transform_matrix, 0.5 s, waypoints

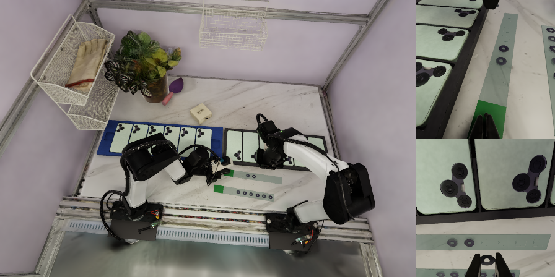R 213 -196 65, 3 2 -100, -9 -100 -2, 13. L 196 -46 14, 16 -86 -48, -98 -17 -1, 2. Camera -158 34 919, 49 1 -87, 7 -100 2
right matrix: 0.996 -0.087 0.030 0.213 -0.087 -0.996 0.016 -0.196 0.028 -0.018 -0.999 0.065; gripper: 0.013
left matrix: 0.072 -0.985 0.158 0.196 -0.474 -0.173 -0.863 -0.046 0.878 -0.013 -0.479 0.014; gripper: 0.002

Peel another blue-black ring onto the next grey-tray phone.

right matrix: 0.997 -0.077 -0.008 0.255 -0.077 -0.997 0.001 -0.225 -0.008 0.000 -1.000 0.077; gripper: 0.007
left matrix: 0.088 -0.984 0.155 0.193 -0.496 -0.178 -0.850 -0.043 0.864 -0.002 -0.504 0.006
